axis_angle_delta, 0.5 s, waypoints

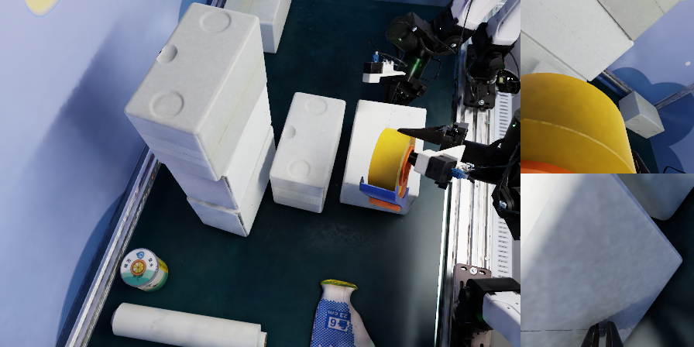R 216 -119 57, 25 84 -48, 52 -53 -66, 4. L 209 96 282, 96 -22 -18, -3 -70 71, 34. Camera 304 477 896, 19 -40 -90, -96 -25 -10

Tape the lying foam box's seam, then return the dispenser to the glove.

right position: 0.0 0.0 0.0; rotation: 0.78 -0.58 0.22 0.1; gripper: 0.4
left position: -0.6 -1.3 1.3; rotation: -0.68 -0.56 0.47 14.7; gripper: 2.0
